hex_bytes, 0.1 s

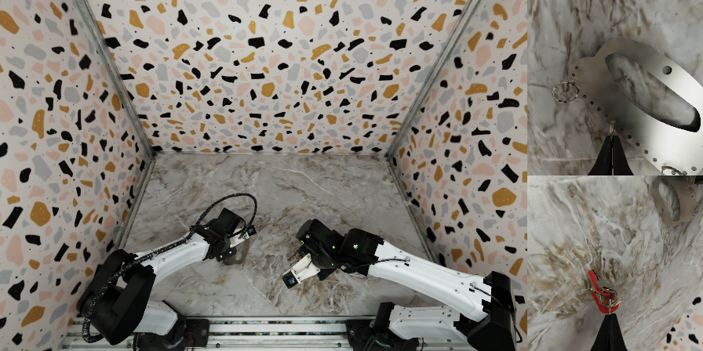R 135 725 289, -26 92 31, -54 -40 74, 2. L -119 831 389, 4 90 43, 40 38 -83, 3. Camera 875, 1 76 64, 100 -2 0

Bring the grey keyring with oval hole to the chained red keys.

800800800800800800FFF8607EA781800800800FFF
